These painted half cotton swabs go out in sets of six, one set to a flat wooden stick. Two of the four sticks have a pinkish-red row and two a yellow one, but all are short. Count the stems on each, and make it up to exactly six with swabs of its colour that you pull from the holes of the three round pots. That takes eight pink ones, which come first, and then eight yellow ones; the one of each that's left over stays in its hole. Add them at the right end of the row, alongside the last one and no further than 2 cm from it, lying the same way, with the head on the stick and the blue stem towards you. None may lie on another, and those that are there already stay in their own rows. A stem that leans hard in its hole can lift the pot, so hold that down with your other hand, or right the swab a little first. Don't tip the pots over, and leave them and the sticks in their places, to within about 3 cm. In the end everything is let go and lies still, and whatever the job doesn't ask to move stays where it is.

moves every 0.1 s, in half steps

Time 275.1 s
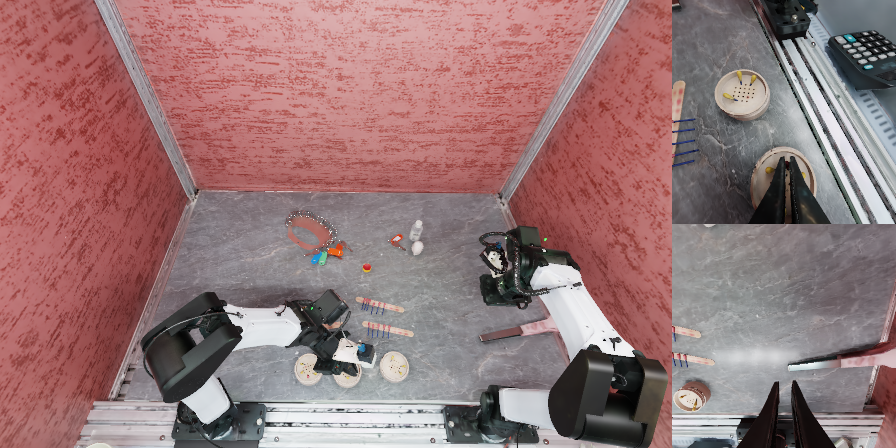C550 R599688345500598521600500499012 L515710307562571468463490408005

L532440498503502491496
L531436495502498494496
L527434496503494499496
L525432502502480507496
L523432506503466516496
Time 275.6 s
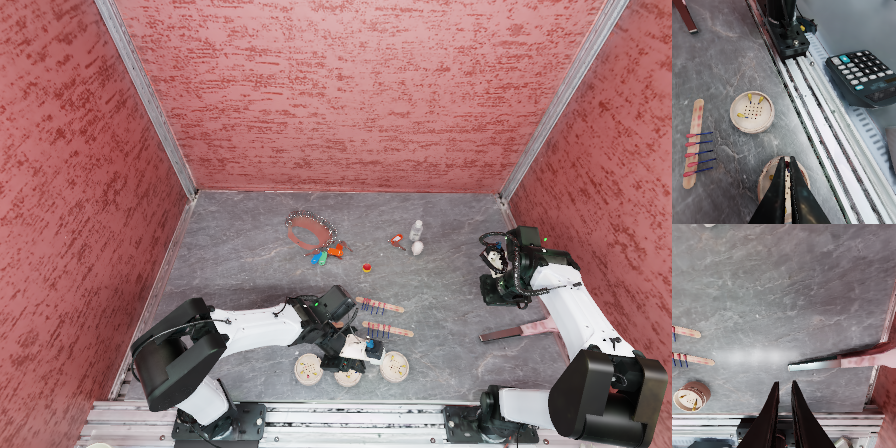C550 R599688345500598521600500499012 L520701306563571470466491406005

L522446516503456524496
L522460524501450530496
L522472537498446533496
L520480542498444533496
L522488543495444534496
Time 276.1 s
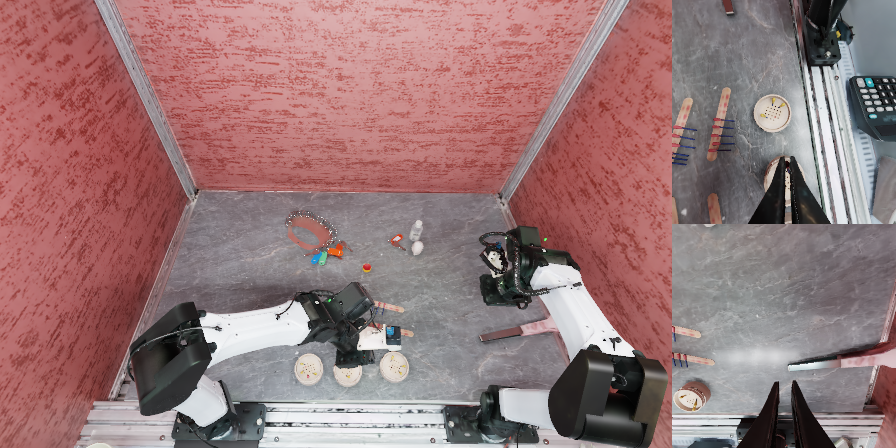C550 R599688345500598521600500499012 L525695311556582486493487401005

L520494542495444534496
L520492542494446532496
L520490542493446529496
L520492540491446528496
L519492538489448528496
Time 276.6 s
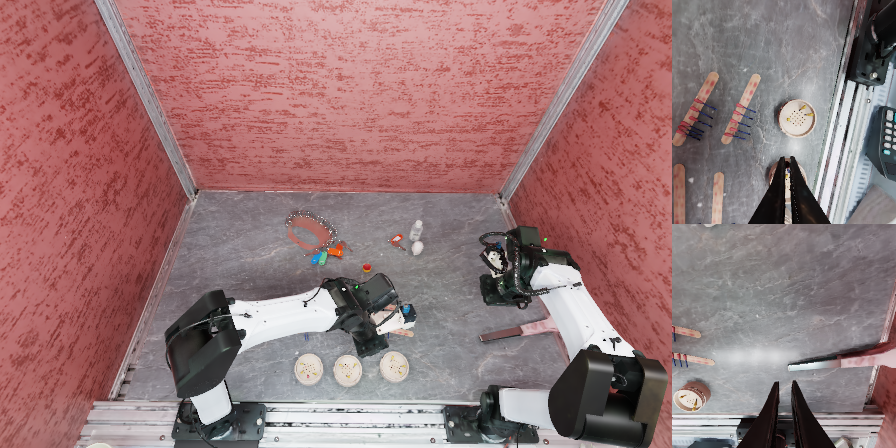C550 R599688345500598521600500499013 L530696319542591496526483405005

L516496541486446529496
L510496546487446527496
L509498543485446527496
L508498539480446527496
L509500537477446524496
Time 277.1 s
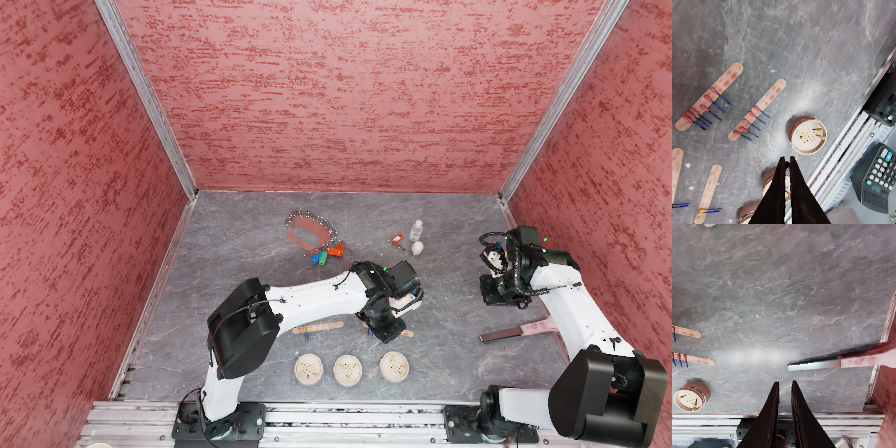C550 R599688345500598521600500499013 L536697327529595496555480419005

L511500531474448523496
L506504527472448522496
L509504524470448522496
L506508519468450519496
L505512516467450518496
